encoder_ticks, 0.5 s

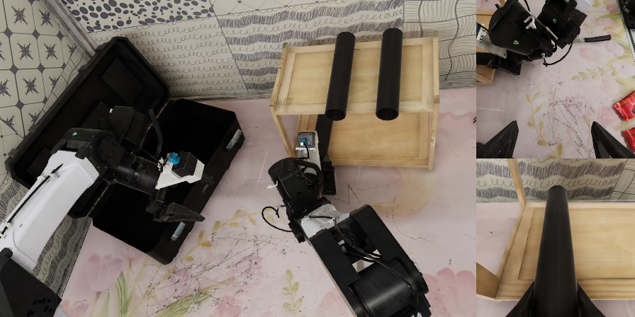R joints 38 132 80 22 35 17, 516 -29 38, 90 -3 -43, -2 -100 2, 37. L joints -7 100 92 -75 43 79, 326 148 207, -1 -71 -71, -100 0 1, 76. Camera 0 -205 866, 50 36 -79, 19 -93 -30
2485,3553,2962,2296,2443,2243,37,1963,3184,3099,1196,2539,2948,76

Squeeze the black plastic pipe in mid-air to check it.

2593,3350,2725,2287,2538,2319,0,1963,3184,3099,1196,2539,2948,75
